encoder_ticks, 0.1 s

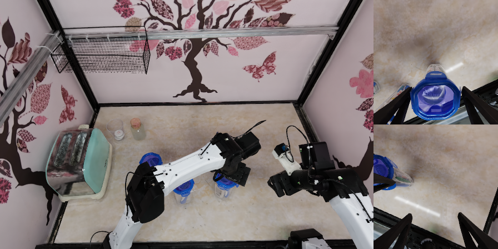R joints 6 49 52 -65 -8 -15, 199 -258 187, 45 19 -87, 39 -92 0, 83. L joints -60 122 116 -71 -6 -31, 242 -89 148, 21 -14 -97, -48 -88 2, 91. Camera -125 51 882, 64 1 -77, -1 -100 -2
2119,2609,2644,1309,1954,1879,83,1363,3435,3363,1240,1979,1692,91

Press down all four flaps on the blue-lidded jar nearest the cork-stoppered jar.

2119,2609,2644,1309,1954,1879,82,1363,3446,3367,1232,1976,1694,92
